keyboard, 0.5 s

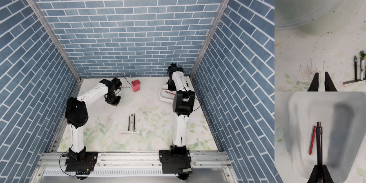R 266 773 618, 15 98 15, -17 18 -97, 8. L -197 790 490, 4 100 1, 96 -4 -27, 13. Camera 882, -2 79 62, 100 3 0

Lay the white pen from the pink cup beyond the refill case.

R> a33 f1 s26 k2 q10 l1 x5 L> a60 r13 w8 e9 l1
